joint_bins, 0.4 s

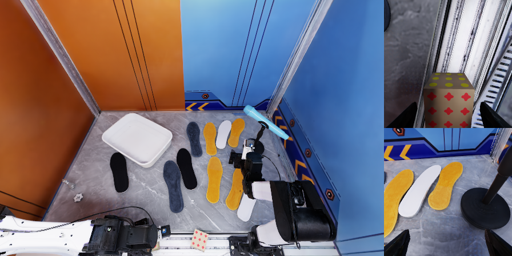R joints 1 89 21 43 5 3, 381 -313 81, 91 -8 -41, -9 -100 -1, 92. L joints -87 63 34 -47 -2 -11, 14 102 52, 6 -23 -97, -97 -24 0, 83. Camera -61 -64 788, 65 0 -76, 0 -100 -1

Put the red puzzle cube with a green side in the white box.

128 128 128 128 128 128 255 127 131 122 138 128 127 229
